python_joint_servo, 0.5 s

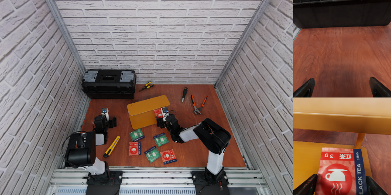R joints 40 110 40 44 16 7, 389 -50 55, 84 32 -43, 36 -93 0, 77. L joints 8 90 22 38 2 6, 374 346 58, 86 8 -51, 5 -100 -7, 89. Camera -115 62 931, 61 0 -79, 0 -100 0
right.servo_j([0.692, 1.924, 0.698, 0.769, 0.283, 0.128])
right.gripper.move(0.077)
left.servo_j([0.133, 1.563, 0.376, 0.668, 0.032, 0.111])
left.gripper.move(0.089)

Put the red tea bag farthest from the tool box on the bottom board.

right.servo_j([0.693, 1.986, 0.723, 0.860, 0.342, 0.135])
right.gripper.move(0.073)
